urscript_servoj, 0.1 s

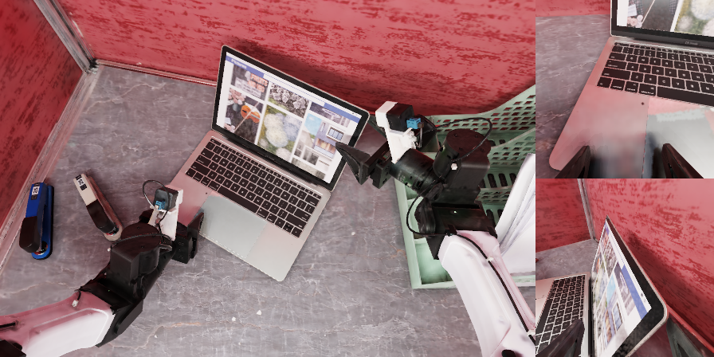R joints 10 138 107 14 -47 -12, 607 -75 163, 51 83 -22, 85 -53 -1, 80. L joints -14 107 36 40 -8 -6, 428 218 29, 85 -8 -52, -8 -100 1, 66. Camera 242 -4 761, 38 10 -92, 23 -97 -1
servoj([0.1677, 2.4125, 1.8681, 0.2375, -0.8245, -0.2038]) # right
rq_move(38) # right
servoj([-0.2507, 1.8762, 0.6196, 0.6985, -0.1446, -0.0986]) # left
rq_move(76) # left

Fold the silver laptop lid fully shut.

servoj([0.1935, 2.4673, 1.9591, 0.2103, -0.7883, -0.1816]) # right
rq_move(36) # right
servoj([-0.2528, 1.9235, 0.6009, 0.7014, -0.1442, -0.0876]) # left
rq_move(74) # left
